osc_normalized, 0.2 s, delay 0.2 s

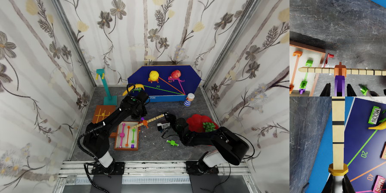R 333 -91 133, 88 41 -25, 12 31 94, 14. L 301 96 174, 23 -17 -96, 28 -93 24, 26. Camera -119 86 912, 63 -2 -78, -1 -100 1

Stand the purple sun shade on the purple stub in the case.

[0.000, 0.000, 0.000, 0.000, 0.000, 0.000, 1.00, -0.003, 0.006, -0.001, 0.000, 0.001, -0.014, 0.78]
